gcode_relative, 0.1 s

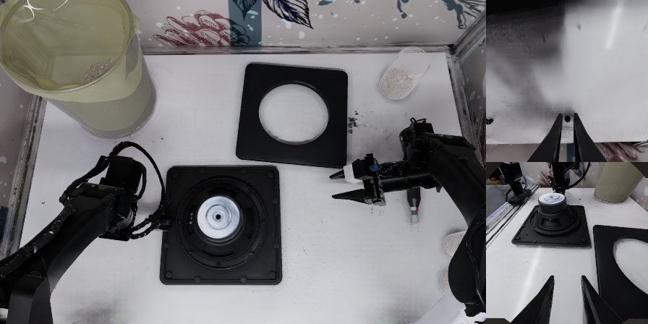R 335 -194 98, -5 88 -48, 100 6 0, 41. L 272 303 14, 1 27 -96, -99 11 2, 17. Camera 147 2 848, 31 1 -95, 0 -100 -1

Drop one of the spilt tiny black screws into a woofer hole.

T1 G91 G1 X0.0 Y0.0 Z0.0 A0.0 B0.0 C0.0 S40.4
T2 G91 G1 X-0.3 Y-0.5 Z0.1 A-0.3 B-0.1 C-0.3 S0.0
